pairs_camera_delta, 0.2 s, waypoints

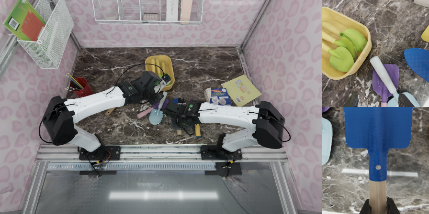R 90 89 858, -10 25 96, 100 3 9, 18. L -12 -72 847, 41 -11 91, 61 77 -18, 46. Camera 877, -1 -46 -89

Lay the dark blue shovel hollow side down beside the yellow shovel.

R: position x=+23 y=+6 z=+10 rotation rx=+2.0 ry=+6.1 rz=-1.5 grip=-18 | L: position x=-1 y=+13 z=+17 rotation rx=-11.6 ry=-8.6 rz=-6.6 grip=+1
